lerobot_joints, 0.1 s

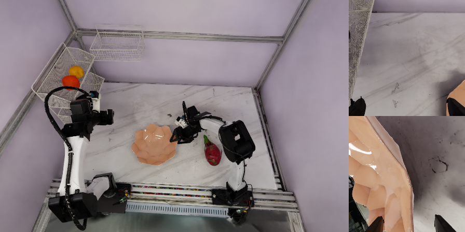R joints 30 111 71 -37 -44 18, 268 -8 60, -22 67 -71, 19 -68 -71, 57. L joints 13 57 62 -46 10 8, 296 342 263, 76 0 -65, 0 -100 0, 88. Camera -182 -20 975, 56 2 -83, 5 -100 1
{"right_j1.pos": 29.7, "right_j2.pos": 111.0, "right_j3.pos": 70.8, "right_j4.pos": -37.4, "right_j5.pos": -43.9, "right_j6.pos": 18.5, "right_grip.pos": 61, "left_j1.pos": 12.6, "left_j2.pos": 56.8, "left_j3.pos": 62.2, "left_j4.pos": -46.0, "left_j5.pos": 9.8, "left_j6.pos": 8.2, "left_grip.pos": 95}

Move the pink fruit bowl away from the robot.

{"right_j1.pos": 30.2, "right_j2.pos": 111.7, "right_j3.pos": 70.3, "right_j4.pos": -34.3, "right_j5.pos": -42.4, "right_j6.pos": 21.4, "right_grip.pos": 59, "left_j1.pos": 12.6, "left_j2.pos": 56.8, "left_j3.pos": 62.2, "left_j4.pos": -46.0, "left_j5.pos": 9.8, "left_j6.pos": 8.2, "left_grip.pos": 97}
